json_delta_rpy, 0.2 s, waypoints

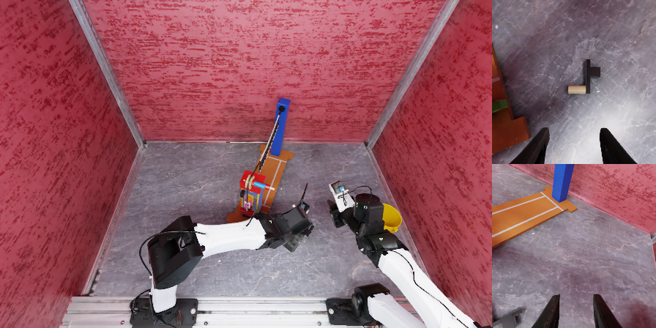R 308 -256 169, 85 13 -51, 32 -90 29, 30. L 224 -101 100, 41 -39 -82, -68 -73 2, 49. Camera -127 61 893, 64 -1 -77, 0 -100 1

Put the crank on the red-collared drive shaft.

{"right": {"position": {"x": 6.6, "y": -26.0, "z": 5.2}, "rotation": {"roll": 8.4, "pitch": 8.8, "yaw": -4.2}}, "left": {"position": {"x": 12.7, "y": -49.2, "z": -24.6}, "rotation": {"roll": 1.2, "pitch": 0.7, "yaw": -0.5}, "grip": 0.54}}
